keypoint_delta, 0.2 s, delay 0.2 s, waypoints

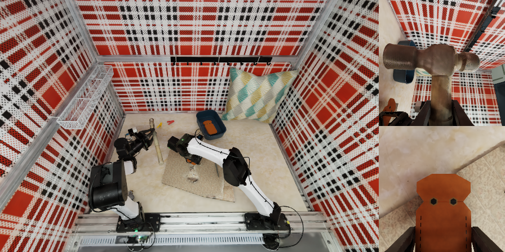R 44 817 460, 32 87 36, 82 -6 -57, 64. L -188 662 514, 64 -2 77, -7 -100 4, 21. Camera 884, 1 76 64, 100 -1 0

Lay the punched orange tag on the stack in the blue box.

R575423584431494494450501571 L500501500501520500498478502
